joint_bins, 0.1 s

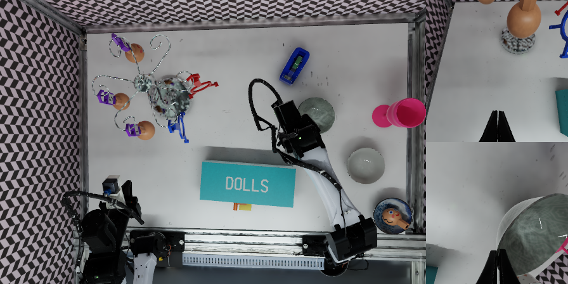R joints 22 117 97 -64 18 -19, 397 -189 79, 17 -25 -95, 62 -72 31, 3. L joints 10 43 52 -53 6 7, 235 326 219, 70 0 -71, 0 -100 0, 0. Camera 377 -4 1071, -2 10 -99, -1 -100 -10

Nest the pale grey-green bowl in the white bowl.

125 120 123 126 129 134 0 128 128 128 128 128 128 0
